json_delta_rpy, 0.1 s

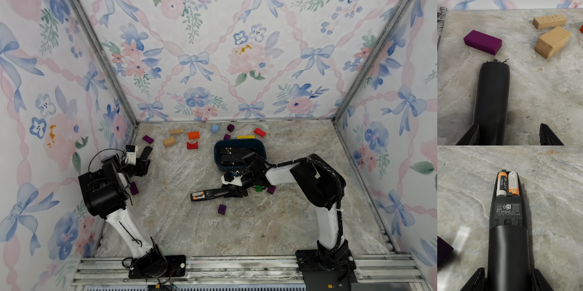R 285 44 19, -12 85 -51, 99 14 1, 39. L 456 440 31, 84 -26 -48, -26 -96 7, 57. Camera -118 68 882, 61 0 -80, -3 -100 -2

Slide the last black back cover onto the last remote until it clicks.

{"right": {"grip": 0.00}, "left": {"position": {"x": 0.0, "y": -0.4, "z": 0.1}, "rotation": {"roll": -0.1, "pitch": 0.1, "yaw": -0.1}}}
